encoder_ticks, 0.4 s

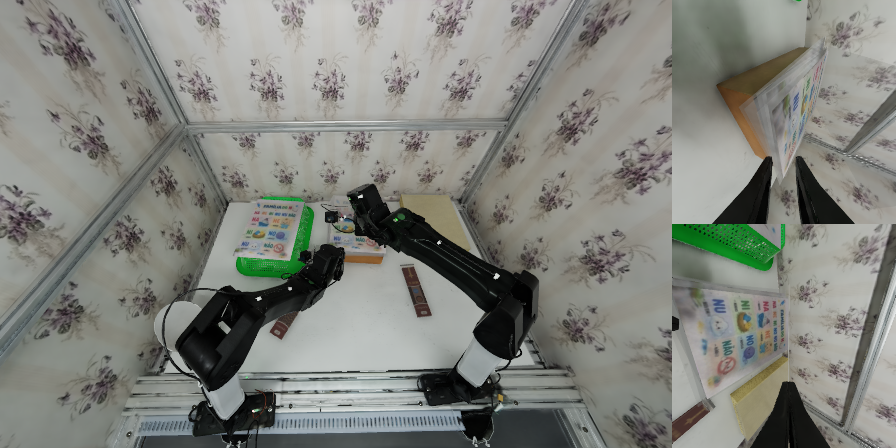R joints 34 104 97 -36 28 -63, 442 -84 267, 82 -1 -57, 57 -9 82, 2. L joints -42 106 58 19 -10 -105, 397 -17 114, 77 -43 -47, 47 -11 87, 23. Camera -40 43 786, 65 -6 -76, -10 -99 0
2435,3232,3157,1633,2372,1336,2,1568,3253,2707,2270,1931,854,23

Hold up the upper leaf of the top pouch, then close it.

2435,3232,3157,1633,2372,1336,0,1559,3228,2689,2264,1920,846,24
